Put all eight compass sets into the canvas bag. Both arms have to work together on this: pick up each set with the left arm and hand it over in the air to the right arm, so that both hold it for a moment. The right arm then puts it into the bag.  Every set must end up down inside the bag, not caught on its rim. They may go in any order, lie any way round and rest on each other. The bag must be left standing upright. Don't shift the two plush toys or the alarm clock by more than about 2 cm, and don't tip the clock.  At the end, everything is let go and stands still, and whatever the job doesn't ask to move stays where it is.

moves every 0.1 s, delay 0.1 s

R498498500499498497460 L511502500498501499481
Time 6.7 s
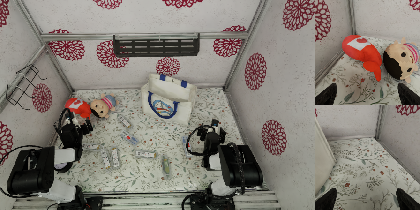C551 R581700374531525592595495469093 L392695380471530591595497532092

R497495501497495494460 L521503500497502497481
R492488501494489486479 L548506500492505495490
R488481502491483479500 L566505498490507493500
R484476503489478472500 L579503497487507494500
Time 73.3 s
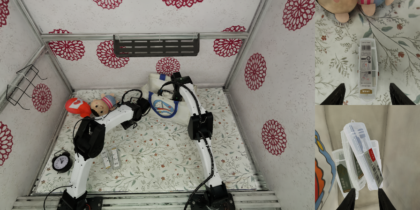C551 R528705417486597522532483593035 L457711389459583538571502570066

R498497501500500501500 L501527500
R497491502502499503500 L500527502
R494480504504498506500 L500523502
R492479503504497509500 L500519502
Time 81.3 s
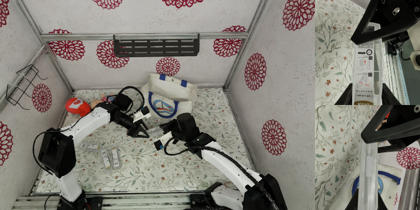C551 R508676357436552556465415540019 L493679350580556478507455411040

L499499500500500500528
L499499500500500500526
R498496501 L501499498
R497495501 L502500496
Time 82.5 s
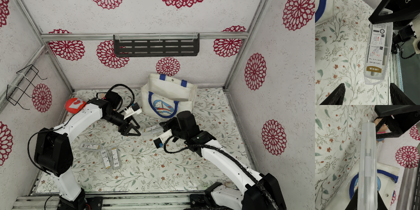C551 R508672360437552557467415541019 L478678355580558483520448417067

R515452557479516512490 L442517486463467522500
R517458556475516513490 L447523487463464526500
R518474553471515513490 L451528488464461529500
R519487552469515512490 L451529490465458531500
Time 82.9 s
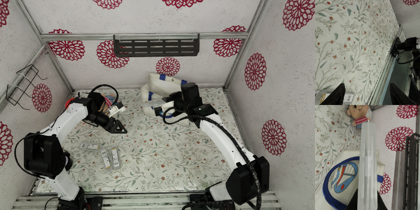C551 R511650383440550563487417554019 L460681355573568490554434448067

R520504550468515511490 L453530492468456531500
R520515548468516509490 L454531493470454532500
R521533545468516506504 L455532493473451532500
R521545544468517504490 L455531494476449532500
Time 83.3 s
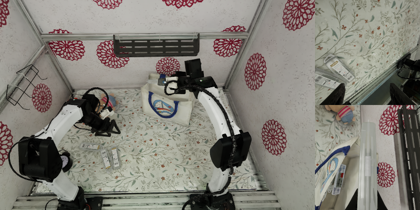C551 R517643405444556562507429570019 L448687354554584494583445495067

R520567534468517499493 L455530495480447532500
R520583526467517494493 L455529497484446532500
R519589511469515489493 L456529498488445532500
R518585504472513486490 L457529498491444532500
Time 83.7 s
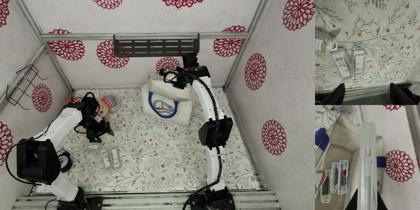C551 R521658421453569555519448583019 L436695352531595496586474545067

R518577493475511484490 L457528498495443532500
R518567490479510483490 L458526498499444532500
R518564483479508482490 L459524498503446531500
R518561481480507481490 L460522498506448531500
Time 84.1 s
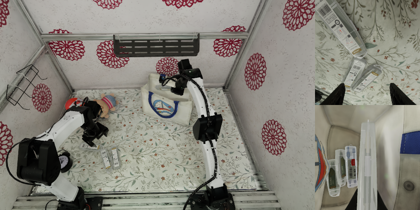C551 R526679423469584543523463590019 L426702352505600499555498584067

R521557481482505481490 L466517498507457526500
R523552480482504481490 L472514498507466522500
R522542481485503483490 L479510498504478516500
R519537482486502485490 L484508496502486512500
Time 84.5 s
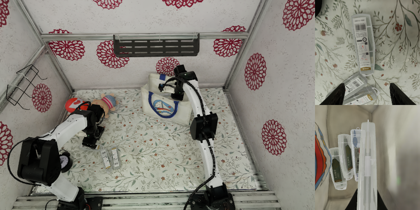C551 R530691420484593534523470592019 L419706352484599503518500598067

R514528482488501489490 L488508495499492509500
R509522485490500492490 L490508493498496507500
R506518487492500494490 L491508492497498506500
R505516488493499495490 L492508492496499506500
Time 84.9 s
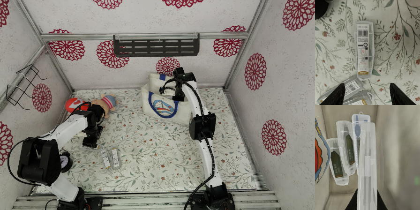C551 R533696419491595530523472593019 L417706353480598504510498599067

R504516489493499496490 L493507493497499505500
R504511489494499497490 L496505495497500504500
R503505492496499498490 L497504495498500502500
R502505493496499498490 L499502498
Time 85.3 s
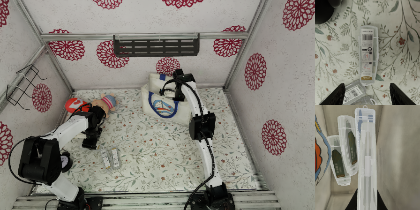C551 R534699417494596527522475594019 L416708351476597502509500600067

R501502494497499498490 L499501498
R501502497
R500504499
R500507500
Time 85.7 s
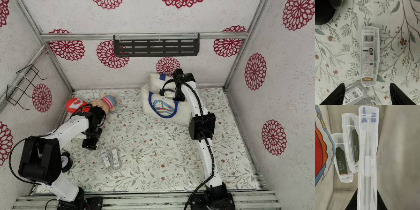C551 R534698416495597525522476595019 L416708351475597502509500600067

R501506501
R500503500
R500500501
hold
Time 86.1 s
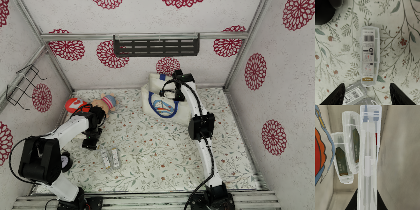C551 R534700416495597524521477595019 L416708351475597502509501600067

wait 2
R500499501501500501518 L502507501
R500499501501500501518 L503515503
R501498500500500501513 L503525504
R500489502 L503531506
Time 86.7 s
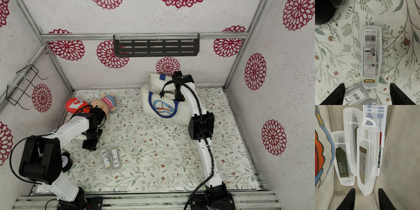C551 R534703415496598522521480596035 L415711350475597500509502600067

R496483504505500504500 L503529507
R493487502503500505500 L503524509503501499500
R488480503505499510500 L503517510504501499500
R484465508509498514500 L503513510504501499500
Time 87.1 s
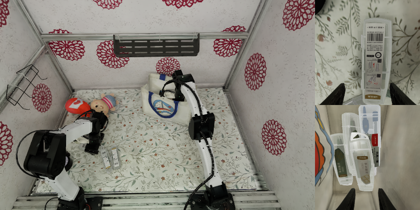C551 R533700417494597525521477595035 L415720349475597498509504600067

R482455509512497516500 L502508508503501499500
R481449509513496516500 L502504507
R483446507514495514500 L502502506
R485448505513494513500 L502502504
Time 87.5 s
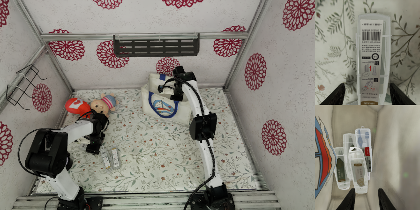C551 R528691419481593533521471593035 L416722350475597500509502600067

R489446503514493512500 L502502504
R492445501514492511500 L501502504
R495440494516491509500 L501501503
R497438489517490508500 L501500502
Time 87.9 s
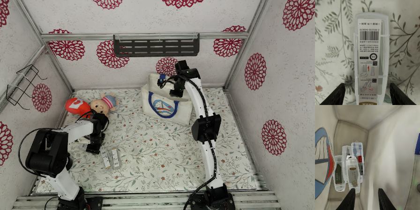C551 R525677419470586542519463591035 L416722351475597501509502600067

R500439477517487505516 L501500502501500500460
R502436472520486504516 L501500501501500500460
R505447464519486502509 L501500501500500500460
R507455460519486500500 L501500500500500500460
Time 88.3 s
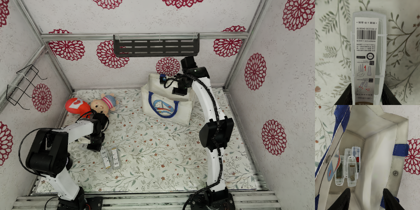C551 R526661410463579549510452587051 L416722351475597501510501600040

R506467457519486498500 L500489500500499500460
R506475456519486497500 L500478500500499500460
R505486454518487496500 L511454500497511497490
R504490454519487496500 L522432501495523493490
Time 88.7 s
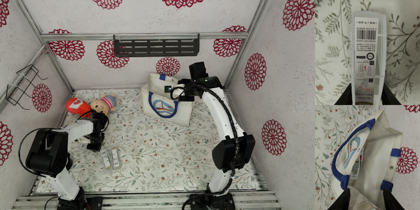C551 R529653393458573554498440580051 L416721351475597500510503599040

R502498453520487496500 L536427499493537487490
R499503452520486496500 L542435492489547484490
R493509451521484496500 L545453483486553484490
R487513450521483496500 L547463481485556483490
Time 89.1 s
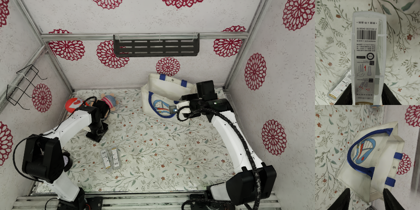C551 R532656374456567559485429569051 L427701356487599504543502590040

R477519452520480498500 L548469483488558482490
R470521455519479500500 L549473487490558481490
R467519466516480502500 L550478488493558480490
R466515475513482503500 L551480489495558478490
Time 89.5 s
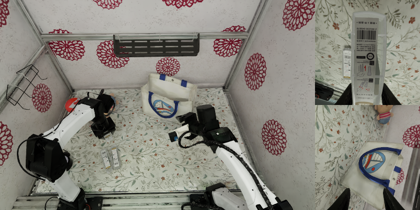C551 R527666355446560559470421553051 L441692354504600497585498553040

R473506488510487504500 L551481491498558477490
R479501495508491504500 L552481492501558475490
R487496500506495504500 L553482493504557474490
R492495501504497503500 L554482493505557472490
